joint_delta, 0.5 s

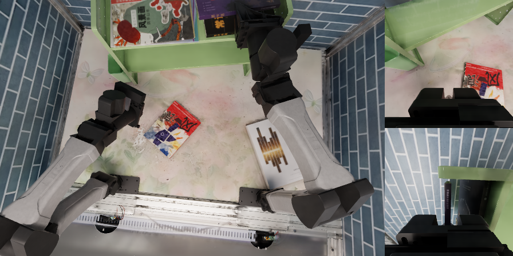R joints 23 102 86 12 14 90, 528 -80 346, 99 15 -6, -6 -3 -100, 10. L joints -16 71 43 -24 4 5, 281 215 79, 58 -24 -78, -38 -93 0, 0. Camera 144 1 756, 15 1 -99, 9 -100 0

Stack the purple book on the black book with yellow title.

R508466489400554527490
